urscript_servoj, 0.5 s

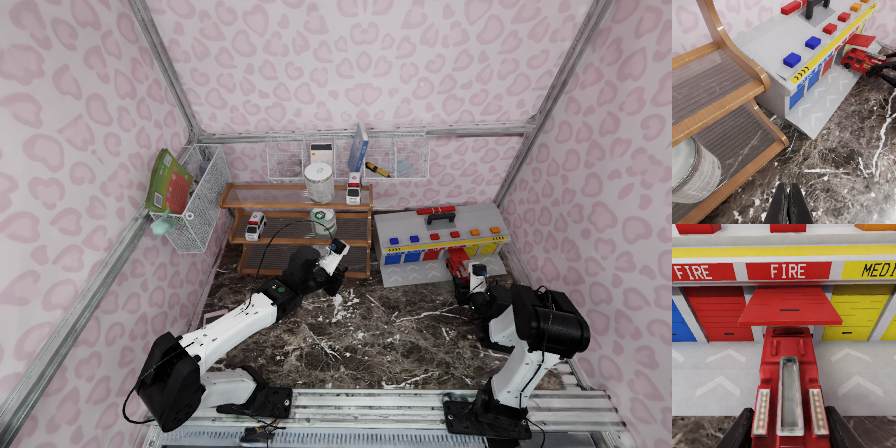R joints -11 106 19 69 -20 -6, 389 -320 55, 94 17 -31, 17 -98 -1, 41. L joints -33 70 47 -6 8 4, 314 73 205, 64 -59 -49, -67 -74 1, 0. Camera -133 25 898, 66 9 -74, 8 -100 -5
servoj([-0.1922, 1.8507, 0.3284, 1.2004, -0.3424, -0.1106]) # right
rq_move(138) # right
servoj([-0.5838, 1.2238, 0.8134, -0.0989, 0.1344, 0.0763]) # left
rq_move(255) # left

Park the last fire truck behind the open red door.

servoj([-0.1384, 1.9386, 0.5077, 1.1045, -0.2800, -0.0870]) # right
rq_move(255) # right
